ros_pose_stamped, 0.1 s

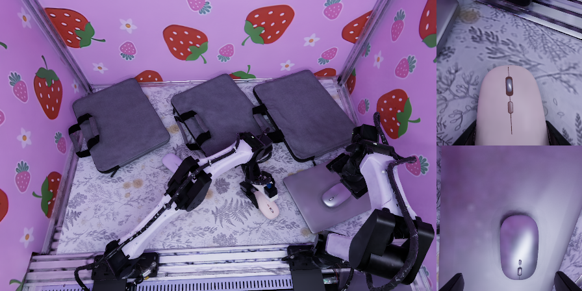R 213 -406 105, 8 -17 -98, -86 -50 1, 83. L 189 -151 14, -67 -34 -66, -46 89 1, 59. Camera -89 5 910, 49 -1 -87, -4 -100 -2
right_pose: {position: {x: 0.2130, y: -0.4055, z: 0.1052}, orientation: {x: 0.863, y: -0.496, z: 0.079, w: 0.053}}
right_gripper: {position: 0.0829}
left_pose: {position: {x: 0.1894, y: -0.1510, z: 0.0136}, orientation: {x: 0.216, y: -0.885, z: 0.094, w: 0.401}}
left_gripper: {position: 0.0586}

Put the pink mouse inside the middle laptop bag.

right_pose: {position: {x: 0.2132, y: -0.4056, z: 0.1053}, orientation: {x: 0.863, y: -0.496, z: 0.079, w: 0.053}}
right_gripper: {position: 0.0842}
left_pose: {position: {x: 0.1902, y: -0.1500, z: 0.0207}, orientation: {x: 0.221, y: -0.885, z: 0.094, w: 0.399}}
left_gripper: {position: 0.0535}
